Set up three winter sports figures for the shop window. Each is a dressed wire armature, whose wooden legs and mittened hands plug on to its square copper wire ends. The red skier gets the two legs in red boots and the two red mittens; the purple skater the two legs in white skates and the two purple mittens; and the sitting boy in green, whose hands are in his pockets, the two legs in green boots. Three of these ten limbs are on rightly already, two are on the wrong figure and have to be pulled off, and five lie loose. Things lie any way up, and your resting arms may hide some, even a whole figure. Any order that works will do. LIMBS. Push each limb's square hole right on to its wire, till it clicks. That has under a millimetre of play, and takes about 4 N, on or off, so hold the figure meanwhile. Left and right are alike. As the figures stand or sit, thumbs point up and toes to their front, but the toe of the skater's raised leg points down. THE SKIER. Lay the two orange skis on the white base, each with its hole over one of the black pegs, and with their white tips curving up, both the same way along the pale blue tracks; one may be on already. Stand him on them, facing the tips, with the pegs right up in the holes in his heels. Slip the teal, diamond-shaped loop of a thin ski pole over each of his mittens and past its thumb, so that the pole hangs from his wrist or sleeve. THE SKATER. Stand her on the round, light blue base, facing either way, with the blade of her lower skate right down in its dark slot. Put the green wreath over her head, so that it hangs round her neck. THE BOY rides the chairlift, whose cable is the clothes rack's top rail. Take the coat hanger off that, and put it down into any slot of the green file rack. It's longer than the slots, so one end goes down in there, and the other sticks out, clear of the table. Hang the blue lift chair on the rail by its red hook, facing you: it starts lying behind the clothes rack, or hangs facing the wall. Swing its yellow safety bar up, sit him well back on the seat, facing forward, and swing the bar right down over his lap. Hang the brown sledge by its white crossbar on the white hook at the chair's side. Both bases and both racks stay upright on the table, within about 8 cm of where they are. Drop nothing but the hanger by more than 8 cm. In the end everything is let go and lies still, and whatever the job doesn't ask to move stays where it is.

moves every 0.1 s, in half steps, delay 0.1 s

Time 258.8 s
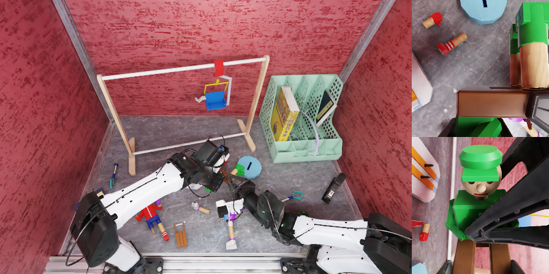C551 R526679345442516579489401512047 L516682346542585532577485438035

R500494500
R500494500
R500494500
R500494500
R500494500
R500494500
R500494500
R500494500
R500494500
R500496500
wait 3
L491482491
L482466484
L470440477
L463420472
L470434477
R498498504498502504490 L454448493498494500500
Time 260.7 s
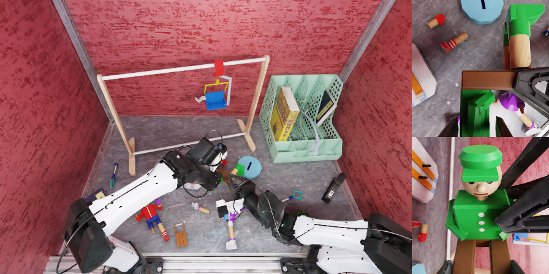C551 R526678345441515580490401512047 L513673343543584533577485438035

R497496508495504506490 L437462510494486503500
R495496512493504507490 L432466519492484503500
R492490523486508515490 L431460523494482499500
R486484535482512520490 L429462525496482496500
R482482540477514524490 L425464528496478496500
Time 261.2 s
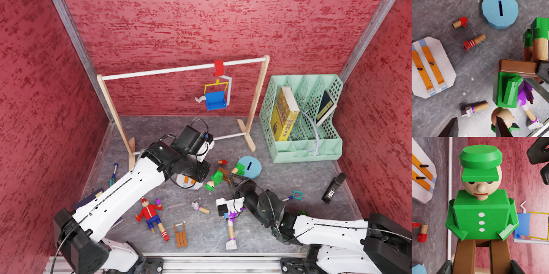C551 R526677347442514580494401514047 L501666347539584536583484446035

R487492533480510518490 L446472521496484496500
R490502535478512520490 L448470517497484494500
R492506539474514521490 L442468516497484494500
R488502543473514523490 L432464519497480492500
R487492549471518531490 L438462514499482492500
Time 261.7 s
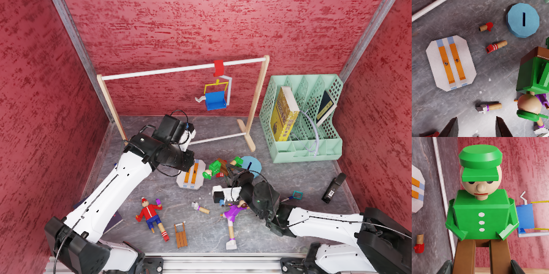C551 R523673353446514583509403523047 L488661354536584541590482459035

R488490555468520537490 L451466505499486492500
R490492561464524540490 L474478495499494494500
R493494564463524542490 L489484493
R496496562461526542490 L499490492
R498498560463526542490 L501492494
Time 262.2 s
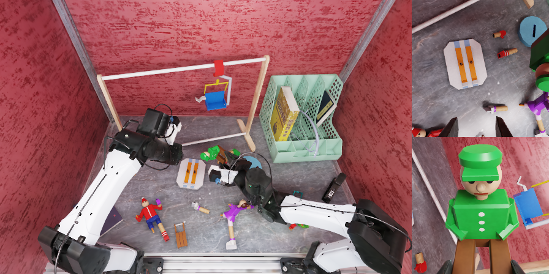C551 R521668364451515586535413535047 L481657356534583544592479467035

R500498558463526544490 L500490496
R502500559463526544490 L500490496
R504498557463528544490 L498490498
R504498557465528545490 L498494500
R504496555467528547490
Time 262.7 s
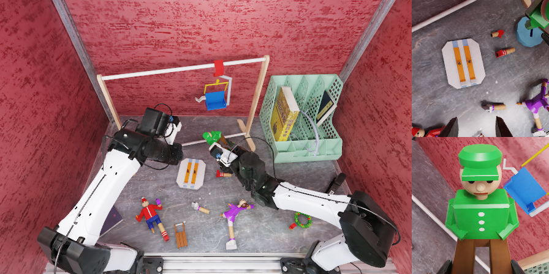C551 R520663374459517589562434542047 L481656355536583544592478466035

R506500555467528547490
R506500555467528547490
R506496555467528547490
R506494555469530547490
R506494557469530547490
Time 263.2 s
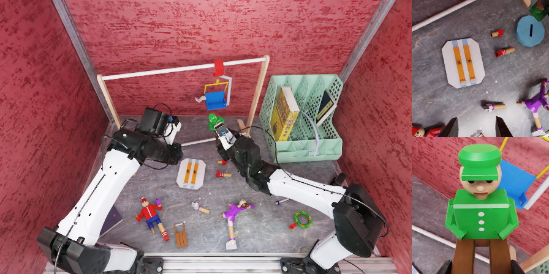C551 R521658385466520592584462539047 L481656355536583543592478466035

R506498559471530543490
R506504557474526540490
R505510549477524532490
R504518543480518522490
R500520536482514514490
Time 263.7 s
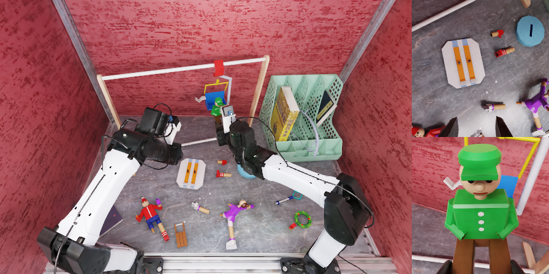C551 R520653395472522594595490530047 L481656355536583544592478466035

R501522532487512509490
R501522530489510505490
R499520526490508503490
R499516526492506501490
R499514526492506501490
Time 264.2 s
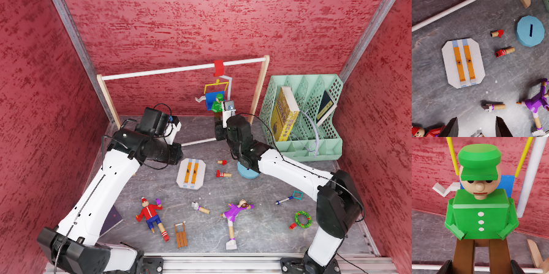C551 R520653399475524594596498526047 L481656355536583544592478466035

R498514524492506501490
R496516520492504501490
R497520512492504499490
R497520510492504499490
R497520508494502499490
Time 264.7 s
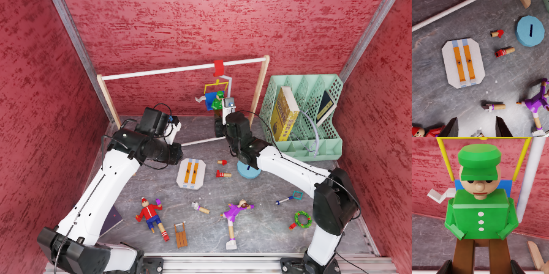C551 R520653402476524594597499525047 L481656355536583544592478466035

R497518508494502499490
R497518508494502497490
R499516508494502497490
R502510504
R502504502
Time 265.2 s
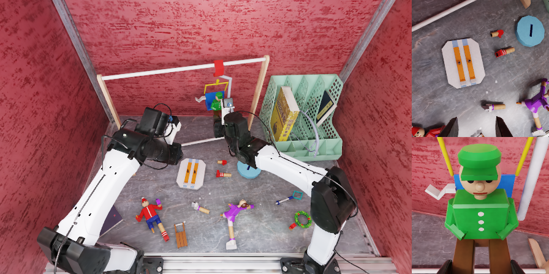C551 R519655403476526594597499525047 L481656355536583544592478466035

hold
hold
hold
hold
hold
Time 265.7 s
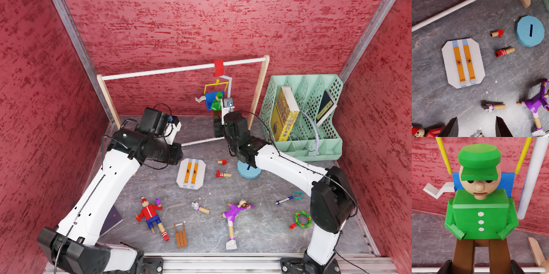C551 R520655403477527593597499524047 L481656355536583544592478466035

R501498510
R500496520498502502490
R497496532
R494500538
R490506537
R489512533
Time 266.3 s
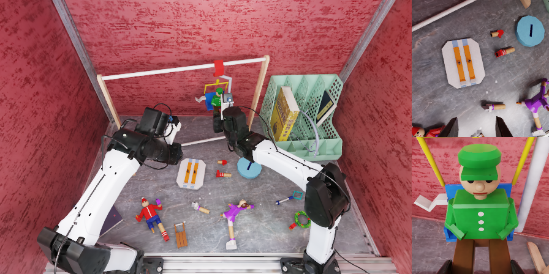C551 R519654409479526594598500522047 L481656355536583544592478466035

R487510525
R488508519
R488504515
R491502509
R491504511
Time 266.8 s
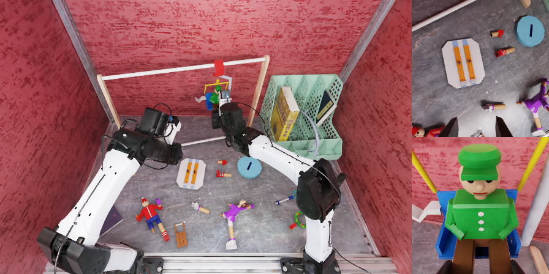C551 R518655414479527594598501522047 L481656355536583544592478466035

R491506511
R491506513
R493510509
R493512507
R493508505
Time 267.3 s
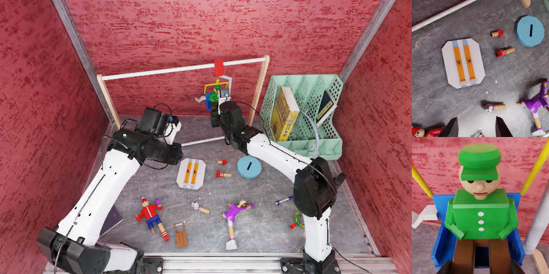C551 R518656416479528594598501522047 L481656355536583544592478466035

R494504503
R494498501
R494498499
R494498499
R494500499
R494498499
R496498500
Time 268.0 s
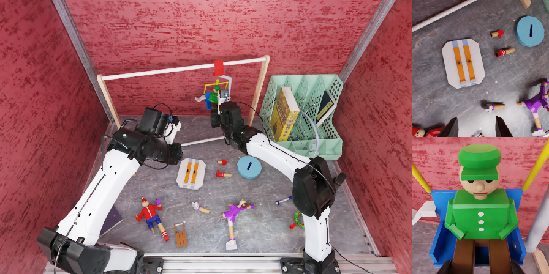C551 R517657417478528593597501522047 L481656355536583544592478466035

R496498500
hold
hold
hold
R500498500500500498514
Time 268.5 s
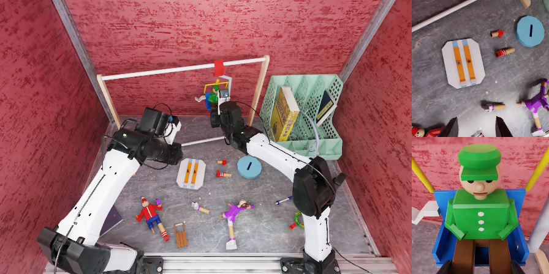C551 R517657417477528593597501523047 L481656355536583544592478466035

R500500500500500498511
R500500500500500500510
R500506500
R500512498
R500512498
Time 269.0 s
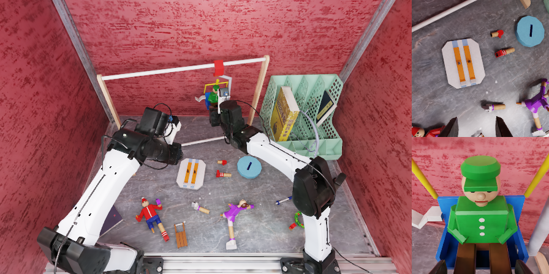C551 R517655417477527594597501523058 L481656355536583544592478466035

R500512498
R502512498
R500512498
R502512498
R502512498
R502512498
R500512498
R500512498
R500510498
R500508500
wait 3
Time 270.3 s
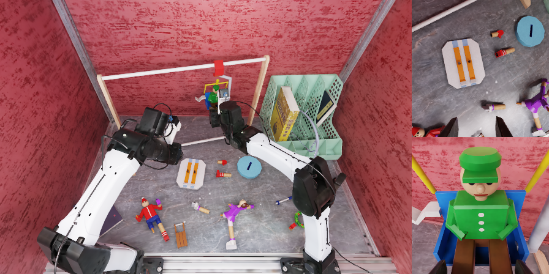C551 R517657417477528593597501523058 L481656355536583544592478466035

R504494480 L508496521506502497500
R510488459 L516492542513506495500
R521474434 L523486565523510492500
R527430416510502505500 L530484579527514489500
R522396422515504510500 L529482571527514489500
R537382431519510508500 L529480571529516489500
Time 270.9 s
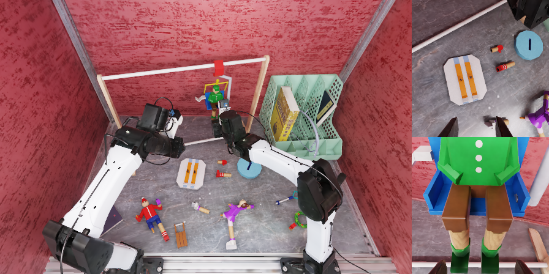C551 R520664408479536591597496524058 L482655364539577550590479462035

R556400439516516504500 L529480569531518489500
R572424441510520497500 L529480573531518489500
R580432442511522495500 L531484574531518489500
R582430442511522493500 L531486572531518491500
R585430440511524491500 L531486570533518491500
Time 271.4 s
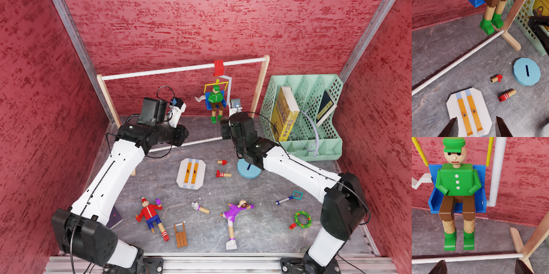C551 R530653398486531594599495516058 L486650378547564561586482452035

R583430438513524491500 L529486567533518489500
R583434434513524489500 L529488565533520489500
R581440434511522489500 L528488563533520489500
R579442434511522489500 L531486568537520490500
R579446434511522487500 L533480572543522488500
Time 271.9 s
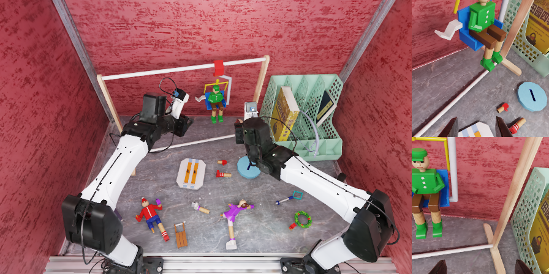C551 R543645388500527596599488503058 L489647391555548568581489443035

R557456450509518491500 L535478572548524487500
R540466466507512493500 L535476570550524485500
R522474482504508496500 L532474562552526485495
R516478486504504496500 L533470554554526485495
R512476485 L530470543554528487500
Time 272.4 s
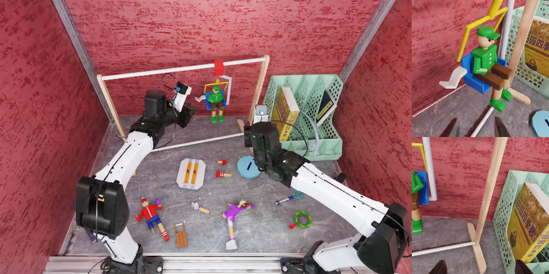C551 R551642382509525596599484495058 L493644405565525572575499433032

R509476487 L527470535554528487500
R509476487 L521474526553528489500
R507482491 L518476522555528490500
R504490496 L514480516555526494500
L511480513555524496500
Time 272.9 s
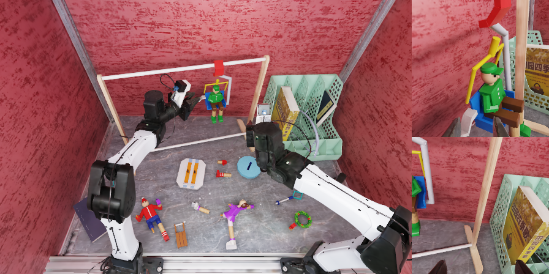C551 R552639380510522597598483494058 L495639414575498567566516426030

R498504502 L510482503540518498500
R498504502 L514476499532514499500
R498504502 L518470498524510500500
R498502502 L520474504520508500500
L521488508512506501500
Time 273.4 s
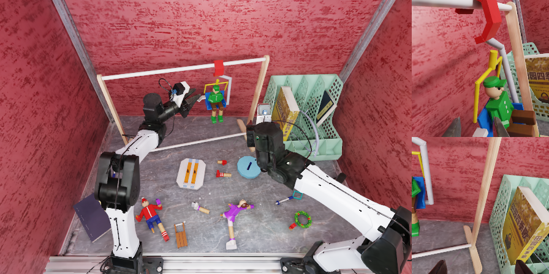C551 R552639380510522597598483494058 L496636417579484559561530426030

L523504510508506501500
L525510513506506503500
L521512508504506502500
L520510502502506502500
L518510498
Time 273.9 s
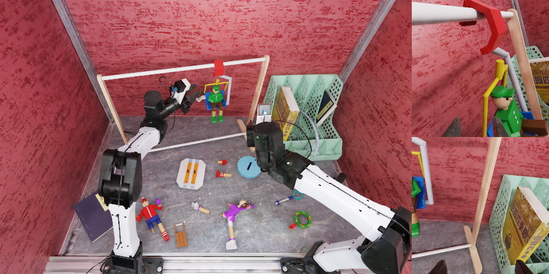C551 R552639380510522597598483494058 L497634419580481558560534428030

L518510498
L516510498
L516512498
L514512499
L510510499
L504504500
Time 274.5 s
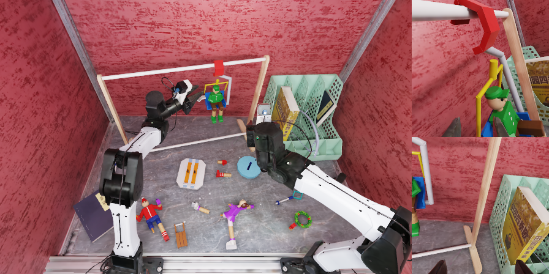C551 R552639380510522597598483494058 L499635419581481556558535427030

hold
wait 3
L505496507
L515494512
L520494516
L526502519
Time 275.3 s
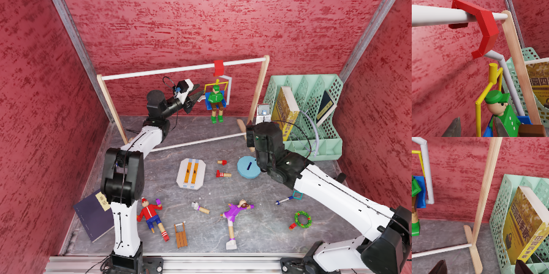C551 R552639380510523597598483494058 L500634420582480554558536427030

L524508523492496501500
L522512524492494501500
L516514520490494501500
L514514516492494501500
L509518509494494501493
